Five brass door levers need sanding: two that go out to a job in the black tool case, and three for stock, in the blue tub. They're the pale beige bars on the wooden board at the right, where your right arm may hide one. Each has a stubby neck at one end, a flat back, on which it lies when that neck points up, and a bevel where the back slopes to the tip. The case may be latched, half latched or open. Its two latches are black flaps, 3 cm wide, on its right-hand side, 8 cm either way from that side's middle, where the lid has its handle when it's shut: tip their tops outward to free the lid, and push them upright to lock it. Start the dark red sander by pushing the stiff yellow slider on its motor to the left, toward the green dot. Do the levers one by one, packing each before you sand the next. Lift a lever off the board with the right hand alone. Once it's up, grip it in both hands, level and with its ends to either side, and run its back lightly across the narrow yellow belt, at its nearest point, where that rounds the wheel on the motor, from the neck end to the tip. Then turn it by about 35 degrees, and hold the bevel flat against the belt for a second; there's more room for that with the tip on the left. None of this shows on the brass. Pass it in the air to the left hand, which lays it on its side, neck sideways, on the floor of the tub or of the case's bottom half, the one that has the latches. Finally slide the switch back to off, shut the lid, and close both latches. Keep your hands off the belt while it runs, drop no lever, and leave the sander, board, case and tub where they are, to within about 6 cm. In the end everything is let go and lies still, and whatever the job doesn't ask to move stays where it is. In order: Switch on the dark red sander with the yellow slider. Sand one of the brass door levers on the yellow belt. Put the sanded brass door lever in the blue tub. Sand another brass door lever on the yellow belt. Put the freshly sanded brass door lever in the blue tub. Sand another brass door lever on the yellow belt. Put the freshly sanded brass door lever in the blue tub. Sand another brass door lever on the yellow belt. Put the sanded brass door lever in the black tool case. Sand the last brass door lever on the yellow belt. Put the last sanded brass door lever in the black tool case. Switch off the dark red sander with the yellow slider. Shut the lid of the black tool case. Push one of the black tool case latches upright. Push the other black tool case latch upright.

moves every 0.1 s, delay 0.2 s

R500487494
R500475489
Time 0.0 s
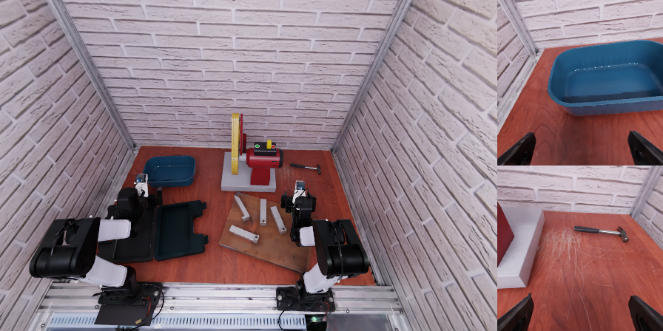C550 R567700381511537592599490492089 L400700385490538592599514505089

R492454486499499499500
R484445486497499498500
R470448495492498496500
R460455504487498495500
R457467508483499493500
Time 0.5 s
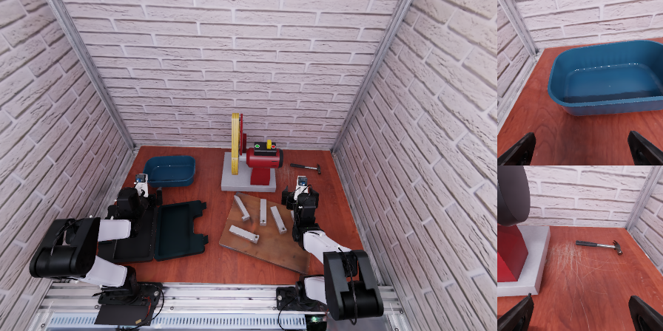C550 R564683378509532594599490494089 L400700385490538592599514505089

R458472508481500492500
R460472508482501491500
R461470508483501491500
R461466508484501491500
R461465508485501491500
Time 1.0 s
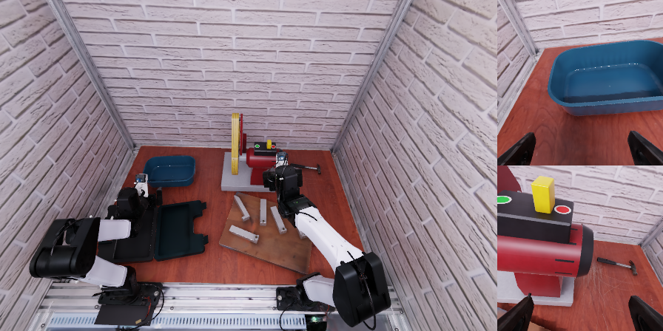C550 R542662385503542591598483504089 L400700385490538592599514505089

R465470512486501491500
R470476516486501491500
R487492512489502493500
R499504506491503494500
R507511500494503495500
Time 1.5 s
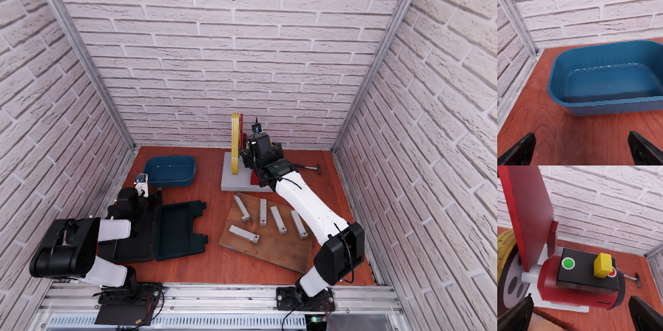C550 R524645393502552586597477511089 L400700385490538592599514505089

R506506504497503497500
R505500508500503499500
R503498510
R504495508
R504494506
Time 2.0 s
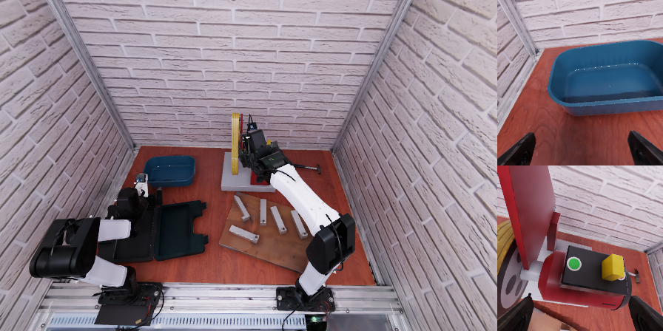C550 R522648395505559581596474513089 L400700385490538592599514505089

R503492505
R503492504
R503492504
R503492504
R503493504
R502496503
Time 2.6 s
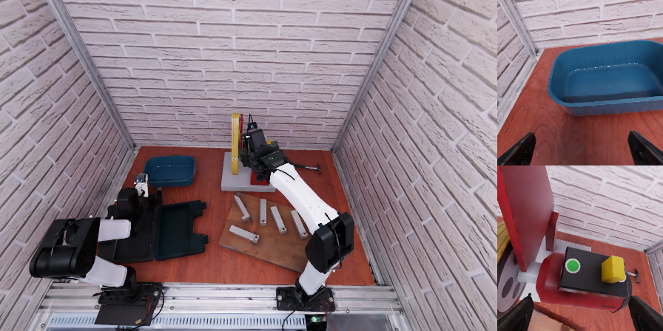C550 R523648396506559581596474512089 L400700385490538592599514505089

R502499502
R501501501
hold
hold
hold
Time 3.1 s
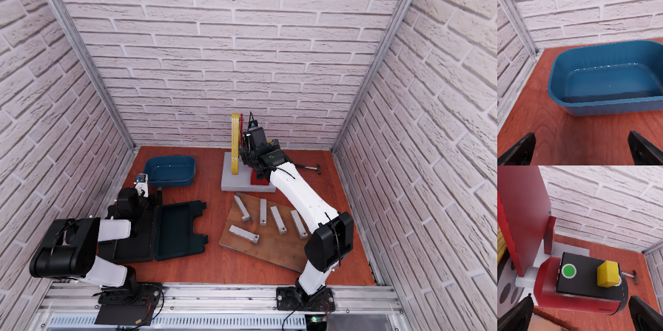C550 R523647397507557582596474511089 L400700385490538592599514505089

hold
R501504505
R502507510
R502510515
R501511516
R499511516
R498509516500497501500
R496506512500497501500
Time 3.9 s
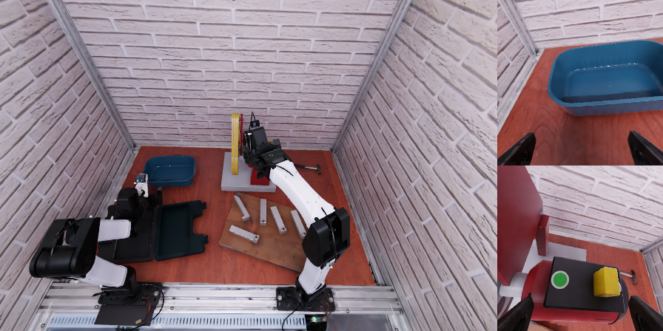C550 R526650401510558581596473508089 L400700385490538592599514505089

R495505510500497501500
R495503509501496502500
R495501509501497502500
R496500507501497502490
R494501505500497501490
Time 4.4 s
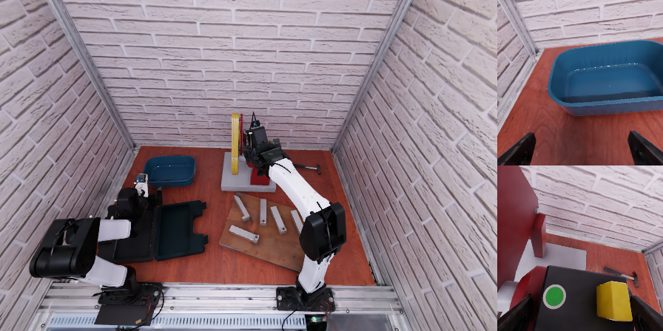C550 R527654406510558581596472508089 L400700385490538592599514505089

R494500502500497501494
R497498502
R497498501
R497498501
R497499501501498501491
R497500501500498501491
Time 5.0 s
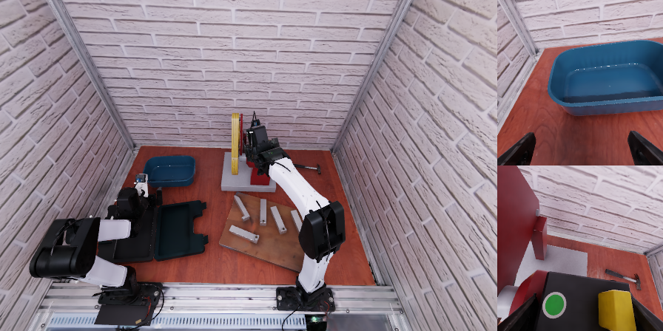C550 R526654407509558581596473509080 L400700385490538592599514505089

R498500501500499501494
hold
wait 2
R500500500500500500489
hold
R499500500500500500484
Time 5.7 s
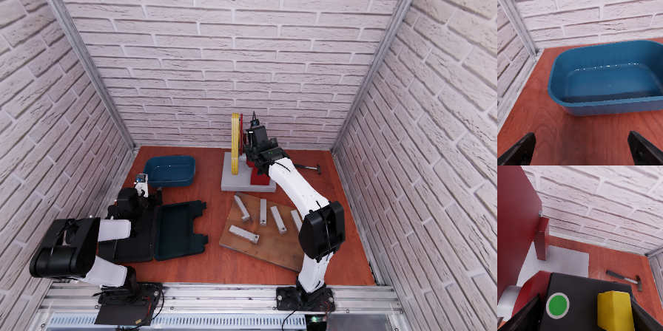C550 R525654407507558581596473511072 L400700385490538592599514505089

R500499500500501500488
R500500500500502500482
R501501499500503500489
R502501499500504500484
R502502498500504500489
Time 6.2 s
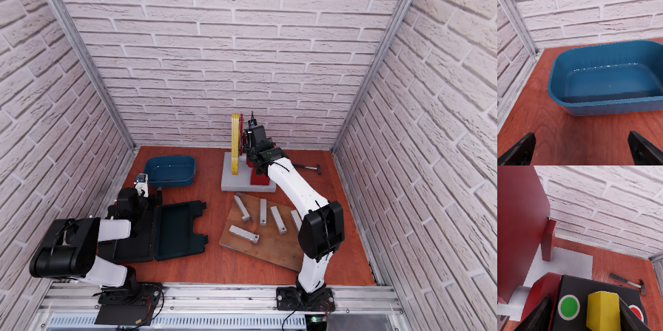C550 R523653407504558582595473514052 L400700385490538592599514505089

R502502498499504500483
R502502498499504499483
R501502498499504499483
R501502498500504499490
R501502498500503499490
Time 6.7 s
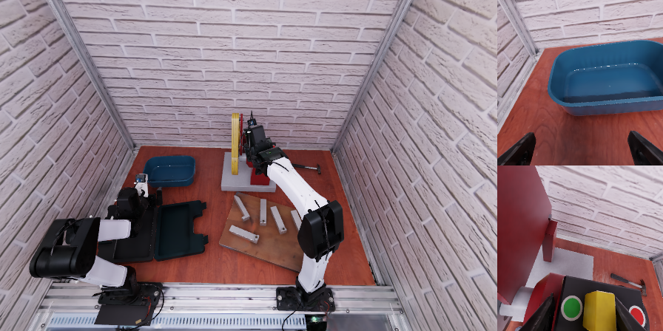C550 R522653407504558582596474514049 L400700385490538592599514505089

R502502498500503499490
R502502499500503499490
R502502499500503499490
R503502499500504499490
R504502499500504499490
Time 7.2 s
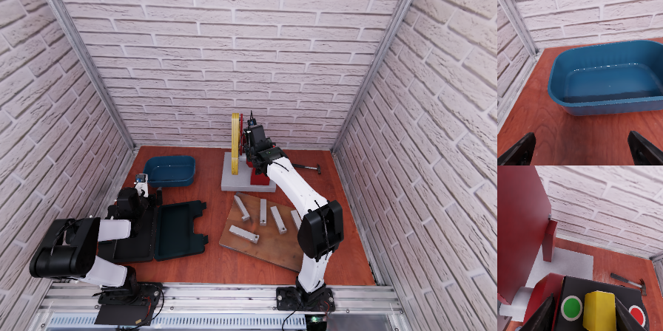C550 R522653407504558581596474513048 L400700385490538592599514505089

R504502499500503499490
R503502499
R503502499
R503502499
R503502499
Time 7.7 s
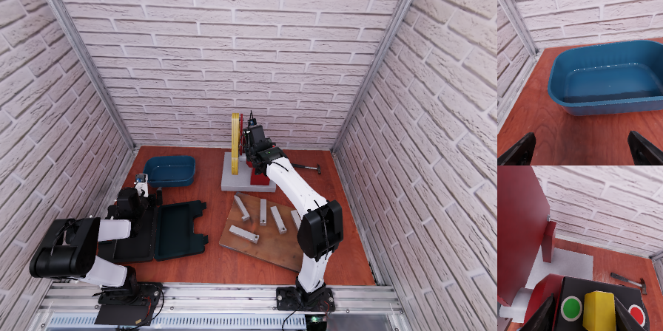C550 R522653407505558582596474512048 L400700385490538592599514505089

R503502499
R503502499
R503502499
R503502499
R503502499
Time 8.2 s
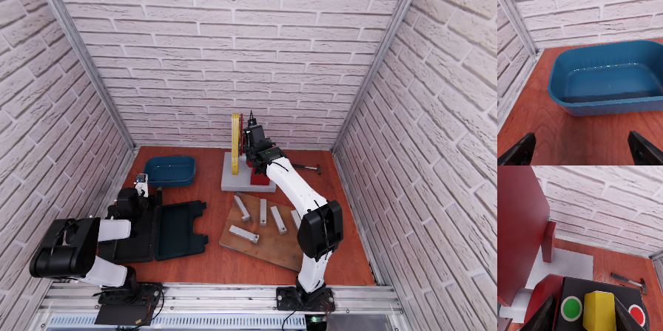C550 R522653407505557582596475512048 L400700385490538592599514505089

R503502499
R503502499
R503502499
R503502499
R503502499499501499520
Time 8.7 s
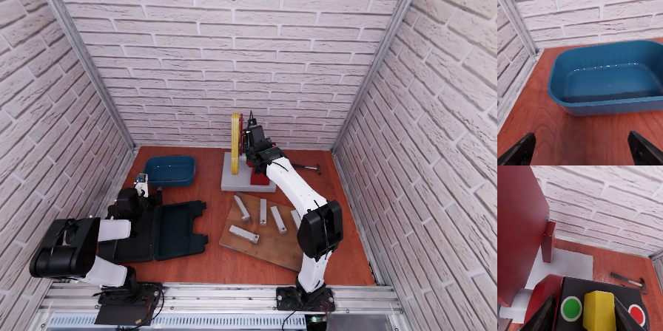C550 R522653407506557582596475511048 L400700385490538592599514505089

R503502499499501499520
R502502499499499499516
R492503500498495502500
R491503500498494503500
R491503500498494503500
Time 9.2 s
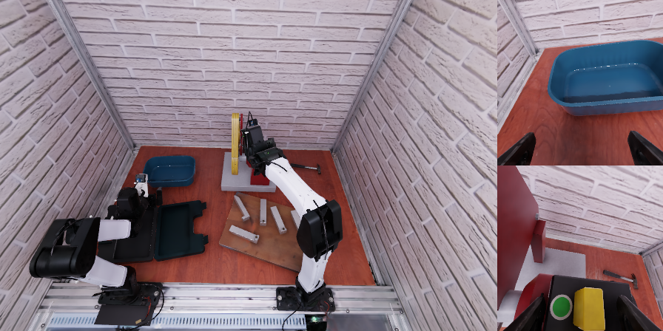C550 R525653407513556582596471505066 L400700385490538592599514505089

R491503500498494503500
R491503500498494503500
R491494490499494503500
R492485479500496503500
R497485465498496503485
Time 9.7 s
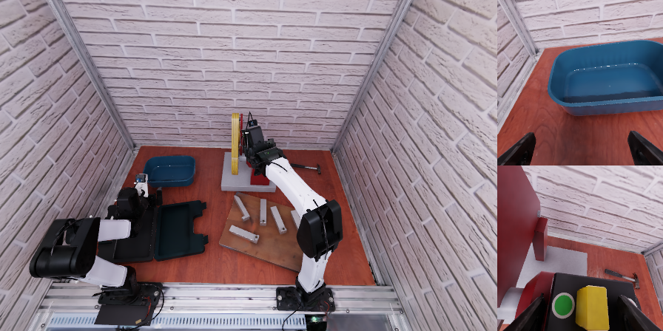C550 R524654407512557581596471507066 L400700385490538592599514505089

R503486454497496504485
R506487452497497504491
R514497453495499504500
R512505460495498507500
R511514461494496508500
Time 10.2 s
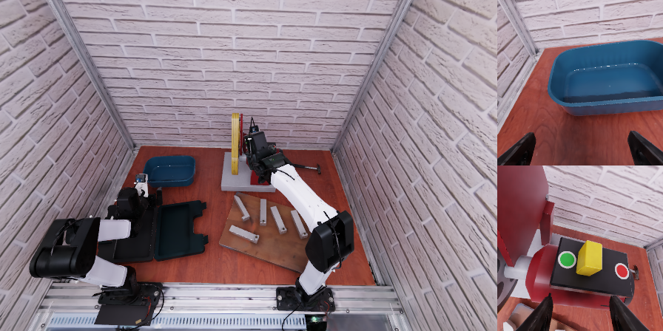C550 R526653395508562578595472513052 L400700385490538592599514505089

R506507473497497507500
R506504474498497508500
R508503474498497509500
R513510467497497510500
R508501477499498509500
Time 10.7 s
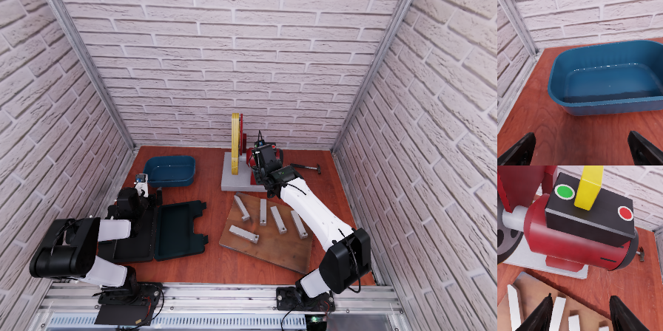C550 R530661382503570572595476519052 L400700385490538592599514505089

R506503477499498509500
R505508477498497509500
R510517470496497508500
R506507479499497508500
R504507481500497508500
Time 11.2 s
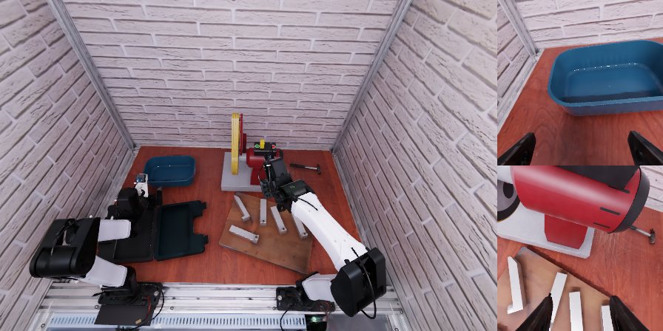C550 R536668372499575567596482522052 L400700385490538592599514505089

R504512480499496507500
R507520476497496507500
R503510484500496506500
R501510487501496507500
R501513486501495507500
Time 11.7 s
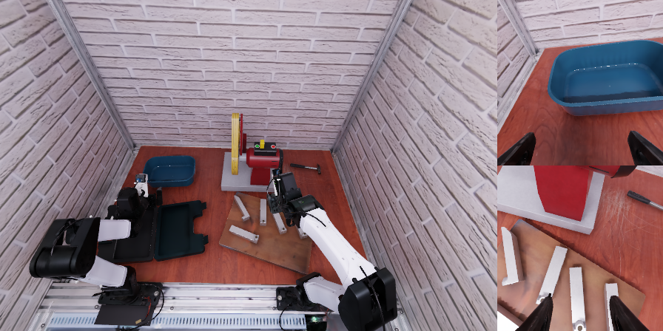C550 R542680360494580559597490524052 L400700385490538592599514505089

R504520482500495507500
R501511488501495506500
R498507492502495506500
R497505495503495506500
R499508493503496505500
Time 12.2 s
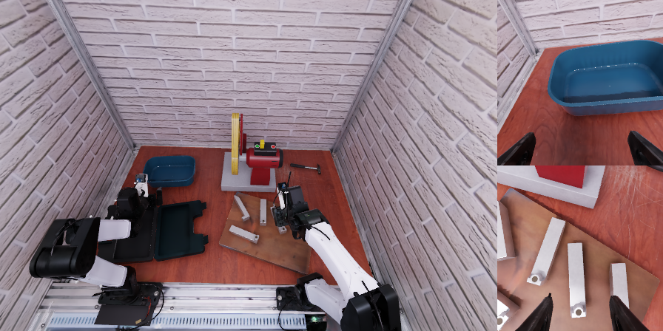C550 R546691352490584554596495526052 L400700385490538592599514505089

R499506494503496505500
R497501497503496504500
R496496501504496504500
R495496501504497504500
R496497501504497504500
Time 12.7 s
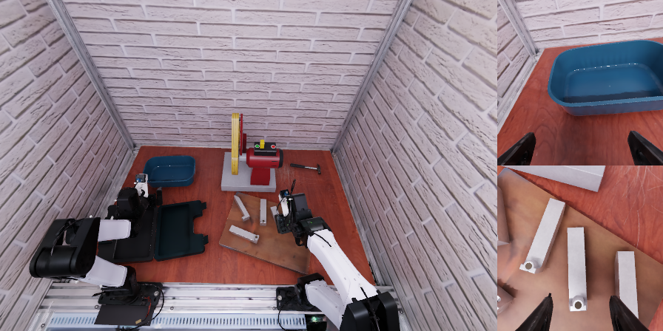C550 R548697348487585550596499528052 L400700385490538592599514505089

R497497500504497504500
R497497500504497504500
R496497500504497503500
R495496501504497503500
R495494503504497503500
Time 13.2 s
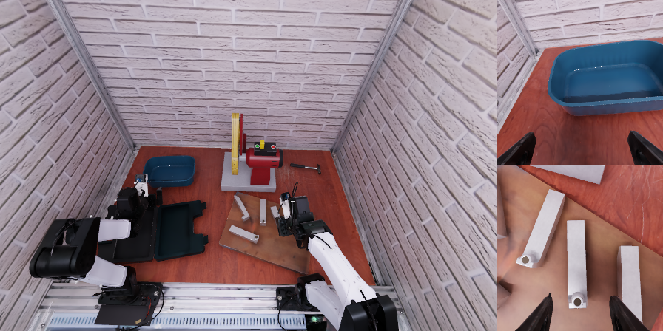C550 R549700346485586549596500529052 L400700385490538592599514505089

R495492504505498503500
R495491505505498503500
R495491505505498503500
R495491505505498503500
R496492504504499502500
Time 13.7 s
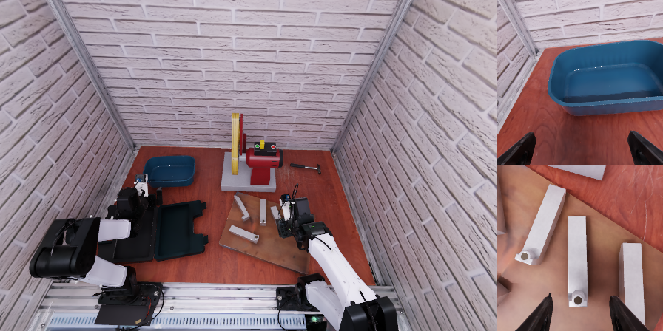C550 R549701345484586549596501529052 L400700385490538592599514505089

R497495503503499502500
R498498501
hold
hold
hold
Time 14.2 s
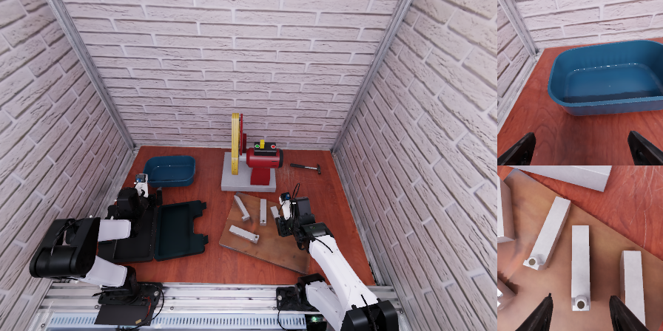C550 R548699346481583552595502531052 L400700385490538592599514505089

hold
hold
hold
hold
hold
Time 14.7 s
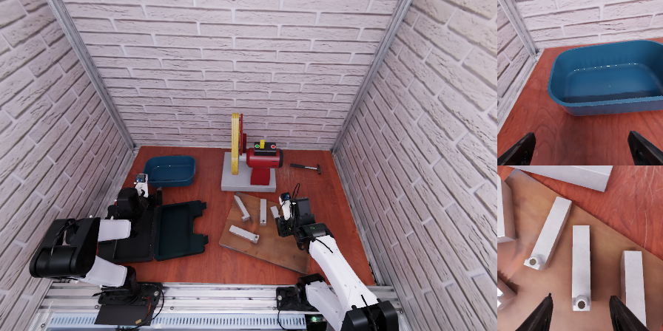C550 R547699346481583552595502531052 L400700385490538592599514505089

hold
hold
hold
hold
hold
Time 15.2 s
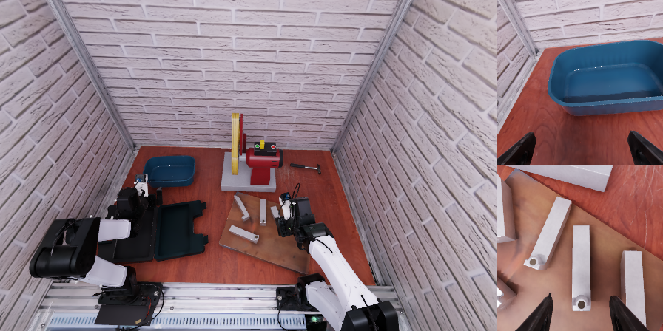C550 R547699346481583552595502531052 L400700385490538592599514505089

hold
hold
hold
hold
hold
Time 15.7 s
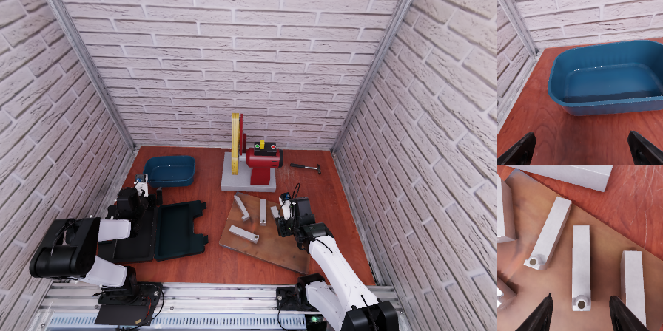C550 R547699346481583552595502531052 L400700385490538592599514505089

hold
hold
hold
hold
hold
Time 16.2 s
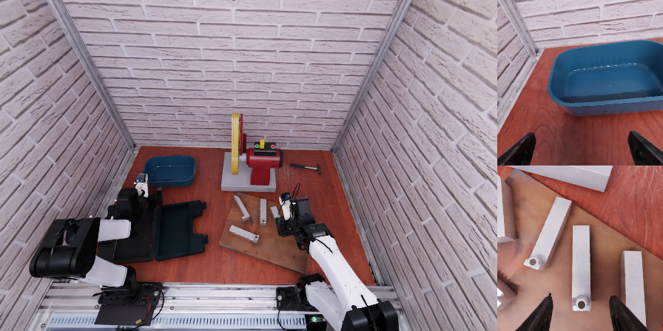C550 R547699346481583552595502531052 L400700385490538592599514505089

hold
hold
hold
hold
R500510502
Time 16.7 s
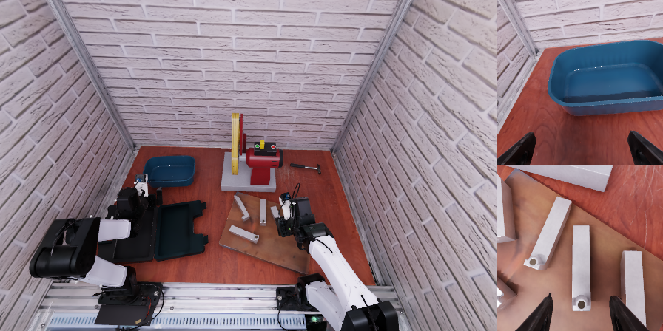C550 R547699346481583552595502531052 L400700385490538592599514505089

R499519504
R499525506
R498523508
R498513510
R497508511504500500500
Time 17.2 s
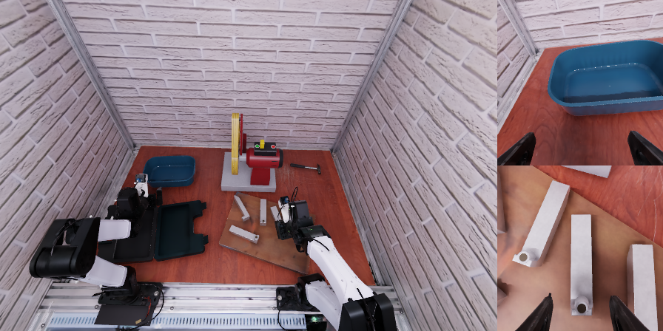C550 R548706345482585550595502531052 L400700385490538592599514505089

R498506510503500500500
R498507508
R499506506
R499506505
R499507504
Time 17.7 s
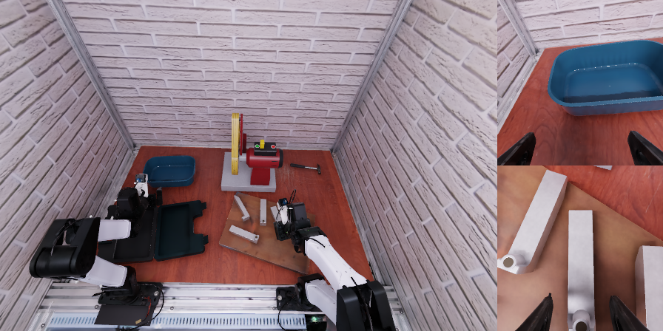C550 R547710347482584550595502531052 L400700385490538592599514505089

R499508504
R499508503
R499504504
R499501504
R499499504
